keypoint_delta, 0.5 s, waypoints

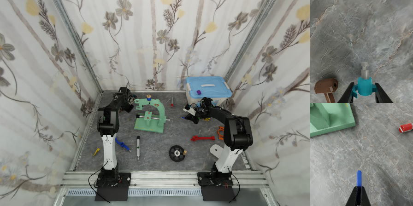R 245 821 522, -64 73 25, 40 4 92, 6. L -220 857 625, 4 96 26, 83 11 -55, 30. Camera 897, 0 78 63, 100 0 0

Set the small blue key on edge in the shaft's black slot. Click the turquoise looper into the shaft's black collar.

R436444488499502480489502471 L485478471517481550550474547
